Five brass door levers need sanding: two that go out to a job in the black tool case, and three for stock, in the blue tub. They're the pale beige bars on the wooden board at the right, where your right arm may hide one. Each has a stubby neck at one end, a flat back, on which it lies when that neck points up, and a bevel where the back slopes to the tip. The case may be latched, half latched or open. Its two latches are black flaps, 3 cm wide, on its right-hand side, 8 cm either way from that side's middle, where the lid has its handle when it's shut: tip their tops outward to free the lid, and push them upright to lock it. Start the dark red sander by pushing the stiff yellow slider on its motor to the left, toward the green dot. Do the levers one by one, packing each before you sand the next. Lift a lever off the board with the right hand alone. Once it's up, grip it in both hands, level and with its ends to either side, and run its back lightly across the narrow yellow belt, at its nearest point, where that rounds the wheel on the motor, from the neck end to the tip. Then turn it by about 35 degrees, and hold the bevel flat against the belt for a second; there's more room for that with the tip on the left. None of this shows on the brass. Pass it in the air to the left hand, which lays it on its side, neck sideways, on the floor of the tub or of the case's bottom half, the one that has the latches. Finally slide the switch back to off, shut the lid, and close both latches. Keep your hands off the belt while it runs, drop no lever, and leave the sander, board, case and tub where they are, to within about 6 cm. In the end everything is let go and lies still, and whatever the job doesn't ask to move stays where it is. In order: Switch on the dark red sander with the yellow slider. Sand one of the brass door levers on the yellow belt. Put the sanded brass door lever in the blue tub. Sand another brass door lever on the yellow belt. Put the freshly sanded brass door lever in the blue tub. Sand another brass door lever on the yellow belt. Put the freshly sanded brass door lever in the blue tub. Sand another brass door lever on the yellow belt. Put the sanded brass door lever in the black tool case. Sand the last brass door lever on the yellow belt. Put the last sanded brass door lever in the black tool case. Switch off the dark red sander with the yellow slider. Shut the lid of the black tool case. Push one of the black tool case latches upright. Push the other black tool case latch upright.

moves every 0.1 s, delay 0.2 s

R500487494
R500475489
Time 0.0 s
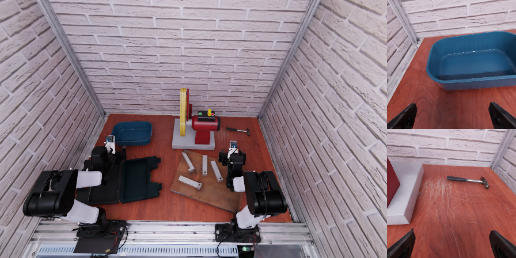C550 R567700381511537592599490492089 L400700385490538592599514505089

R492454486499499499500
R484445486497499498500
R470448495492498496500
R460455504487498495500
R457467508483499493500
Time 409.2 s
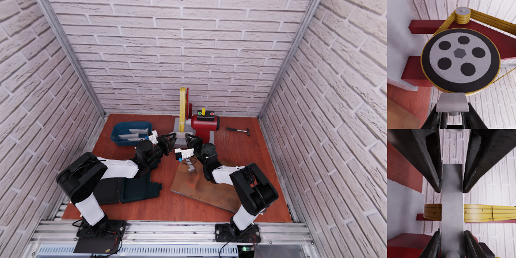C550 R500670385447509584495400507027 L488674385561506579503400504028

hold
hold
hold
hold
hold
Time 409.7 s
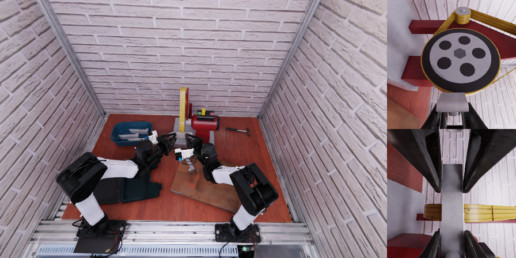C550 R500670385447509584495400507027 L488674385561506579503400504028

hold
hold
hold
hold
hold
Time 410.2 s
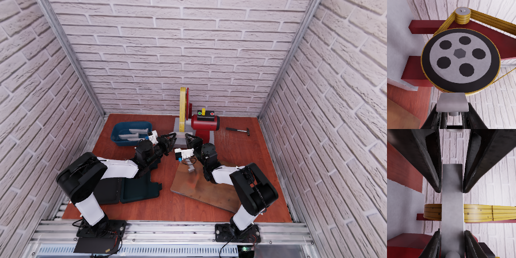C550 R500670385447509584495400507027 L488674385561506579503400504028

hold
R500494498503500501490 L499494499503500498500
R500489495506501502490 L498489497505499497500
R501485497506501502490 L499484498505499497500
R503481498505501502490 L499480500505499498500
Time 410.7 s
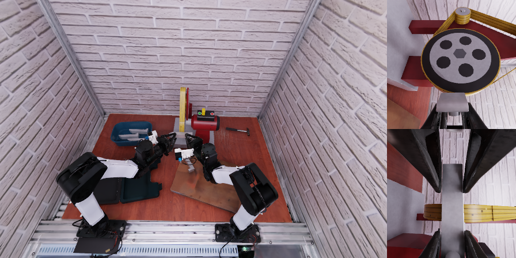C550 R500670385447508585495400507027 L487674385561505579503400504028

R506482501505500502490 L503481503503500498500
R509483503504500502490 L506482505503500498500
R512484503504500502490 L510483505503500497500
R515485501504500502490 L513485504503500497500
R518485501504500502490 L515484503504500497500
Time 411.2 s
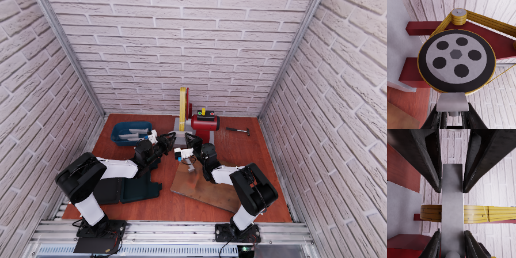C550 R500669385447507585495400505027 L487673385561504579503400503028

R520484501504501502490 L518482504504500497500
R500500500500500500490 L500500500500500500500
R500500500500500500490 L500500500500500500500
R500498500 L494498500
R500498500 L496498499
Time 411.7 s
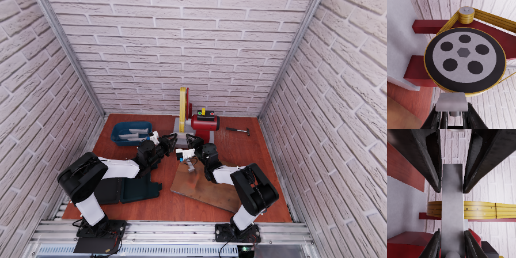C550 R502672385447510584495401509027 L489675385560508579505400507028

R500498500 L496498499
R501497500 L498497499
R501497500 L498497499
R501497500 L498497499
R501497500 L498497499
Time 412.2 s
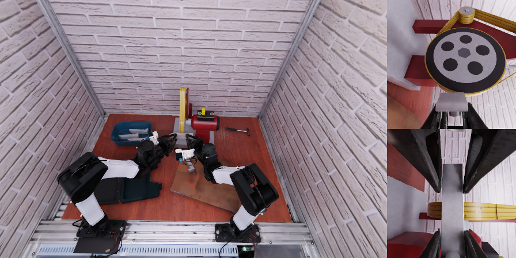C550 R501672385447510584494401509027 L488676385561508579505400507028

R502497500 L499497499
R502497501 L499497499
R502498501 L500498500
R503498501 L500498500
R503499501
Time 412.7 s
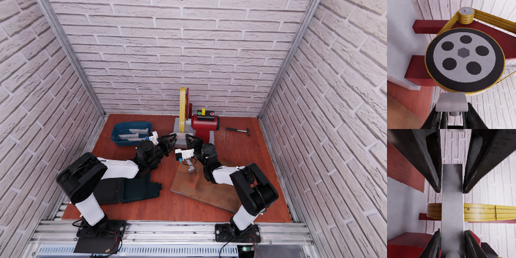C550 R501672385447510584494401508027 L488675385561508579504400507028

R503499501
R503499501
R502499501
R502499501
R502499500
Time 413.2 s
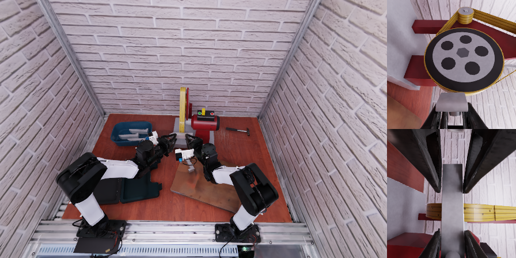C550 R501671385447510584494400508027 L488675385561508579504400506028

R502499500
R502500501
R502500500
hold
R502500500
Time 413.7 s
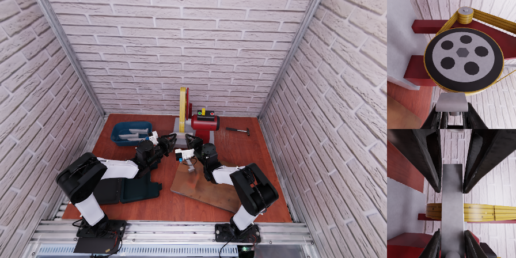C550 R501671385447510584494400508027 L488675385561507579504400506028

hold
hold
hold
hold
hold
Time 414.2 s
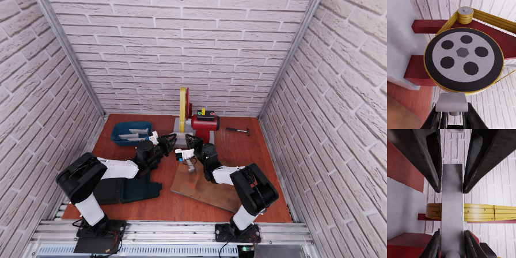C550 R501671385446510584494400508027 L488675385561507579504400506028

hold
hold
hold
hold
hold
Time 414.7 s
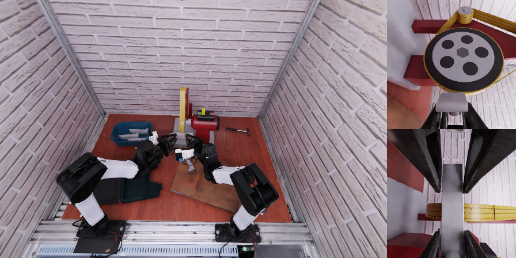C550 R501671385446510584494400508027 L488675385561507579504400506028

hold
hold
R502499496 L500499496500500500490
R501498492 L500498491
R501497488 L499497487
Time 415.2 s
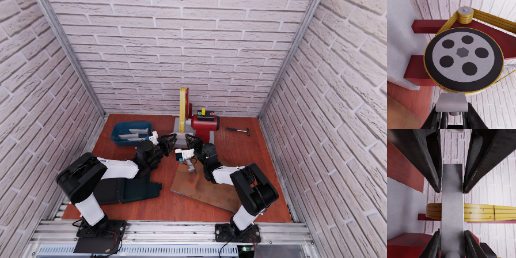C550 R501671385446509584494400508027 L488675385561507579504400506028

R502499484 L499499485
R502502484498502501490 L497501486499499501529
R500503485497503501490 L496503487499499501529
R490504487497501501490 L490501493499499501518
R475508484497496501490 L487490498501498498500
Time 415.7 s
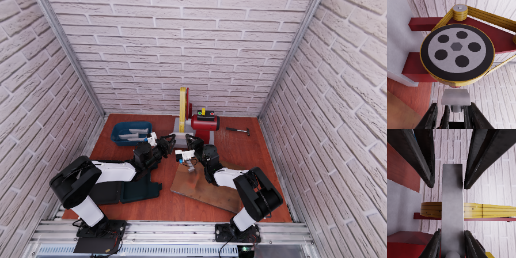C550 R502667382449506586495400504027 L487673380561507579506400504046

R463510484497493500490 L480484502503498496500
R455508485498491501490 L476483505503498495500
R460507488498491501490 L482487506502499495500
R463506489498491501490 L486485505503500494500
R465505489499491500490 L489485503503500494500
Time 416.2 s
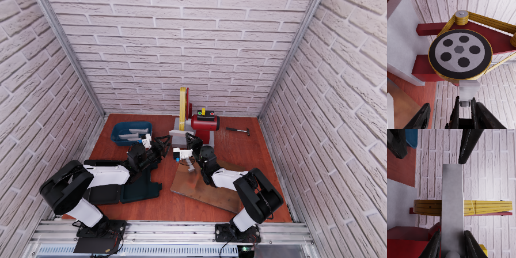C550 R500665382455504589496400502027 L480674378561508579509400503056

R464505488499491500490 L487484503503500494500
R463507488499490500490 L488482503504500493500
R465508487498490500490 L490481504504500492500
R467508487498490500490 L492483504504500493500
R468508486498490499490 L493483503503499493500
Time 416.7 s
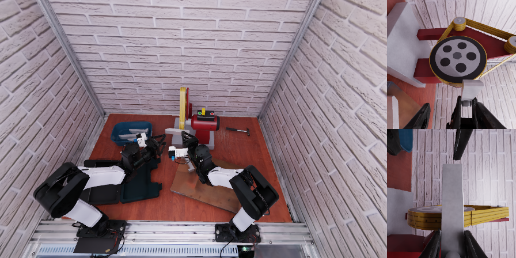C550 R496663383456502590497400500027 L474673379562507578508400502056

R468509486498490499490 L493482503503499492500
R467510486498490499490 L492482504503499492500
R468511487498490499490 L493484505503499492500
R470511486498489499490 L496485504502499492500
R473511486498489499490 L499486503502499493500
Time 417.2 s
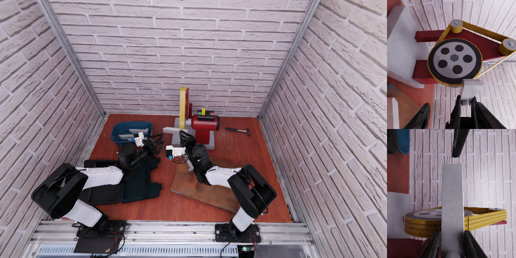C550 R493662383456500590498400500027 L471672379562504578507400500056

R474510486498489499490 L500487503501499493500
R474511486498489499490 L499487503501498493500
R474511486498489498490 L499488503501498493500
R477510487498490499490 L499489503501498494500
R483506490499492499490 L499492503501499496500
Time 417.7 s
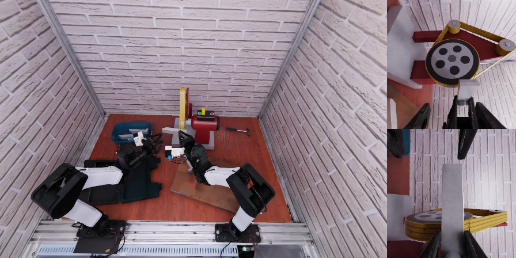C550 R492662383455501589498400500027 L471670379563502578505400499056

R491503495499496500490 L500495503
R497501498 L500497502
L500499503
L500500502
L500499502
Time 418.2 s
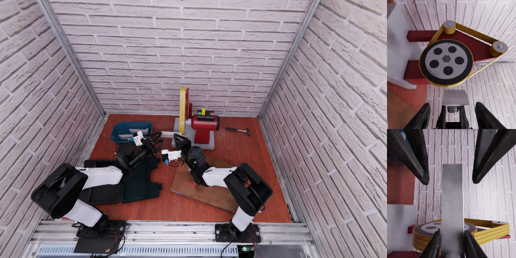C550 R486664380449502586497400501027 L471668379563498578500400498056

L500500502
L500500502
hold
hold
hold
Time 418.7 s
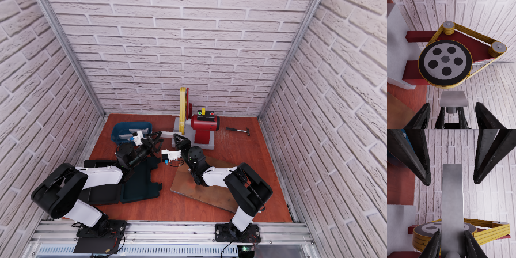C550 R486664380449502586497400501027 L471667380563498578500400497056

hold
hold
hold
hold
hold
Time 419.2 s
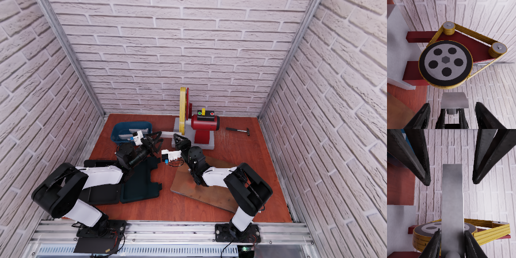C550 R486664380449502586498400501027 L471668380562498578500400498056

hold
hold
hold
hold
hold
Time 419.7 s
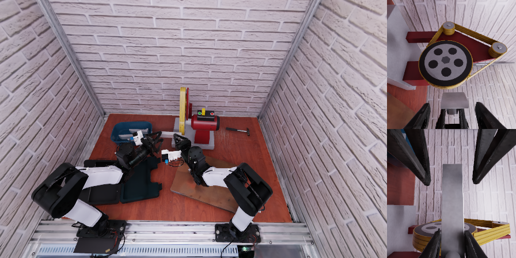C550 R486664380449502586498400501027 L471668380562498578500400497056

hold
hold
hold
hold
hold
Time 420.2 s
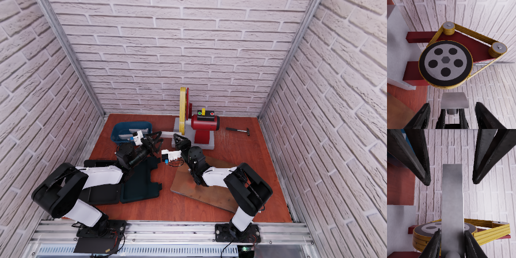C550 R486664380449502586498400501027 L471668380562498578500400497056

hold
hold
hold
hold
hold
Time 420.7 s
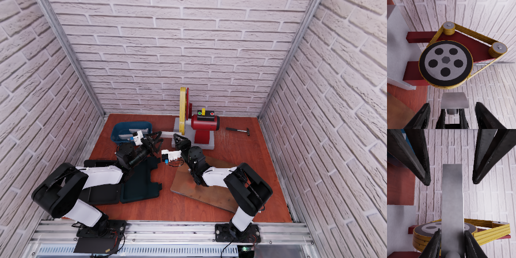C550 R486664380449502586498400501027 L471668380562498578500400497056

hold
hold
hold
hold
hold
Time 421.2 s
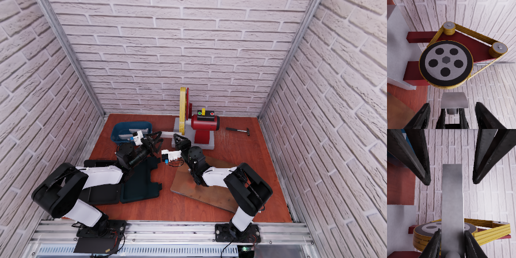C550 R486665380449502586497400501027 L471668380562498578500400498056

hold
hold
hold
hold
hold
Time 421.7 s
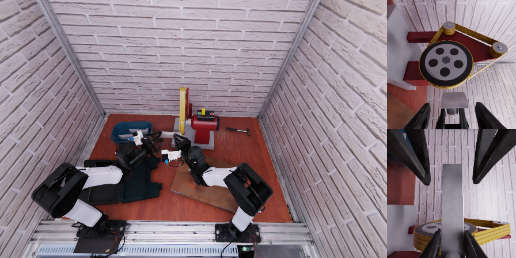C550 R486665380449502586497400501027 L471668380562498578500400498056

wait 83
L503499502500500500495
L505499503500500500495
L506498504500500500495
L505500502499500500495
L503500501499499500495
L503501500499500500495
L503501500499500500495
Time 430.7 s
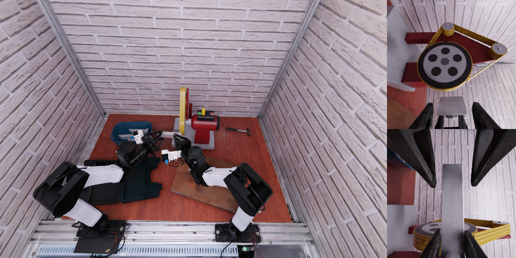C550 R486665380449502586497400501027 L471667381562498579500400497047

L503501499499500500495
L503501499499500500495
L502501499500500500495
L501500500500500500495
L501500501500500500495
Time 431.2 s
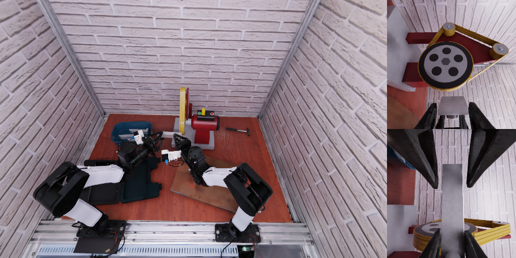C550 R486665380449502586497400501027 L472668381562499579501400498038

L501499500500500500495
L500500500500500500495
L500500500500500500495
L500500500500500500495
L500500500500500500495
